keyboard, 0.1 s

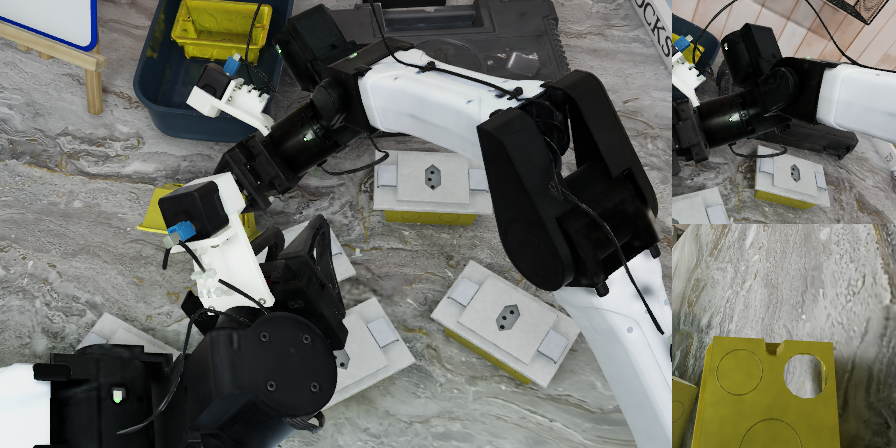R -120 691 471, -81 49 -31, 13 68 73, 80. L -27 516 316, 23 20 95, 88 -47 -11, 35. Camera 746, 1 84 54, 100 -1 0

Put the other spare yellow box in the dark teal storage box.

-
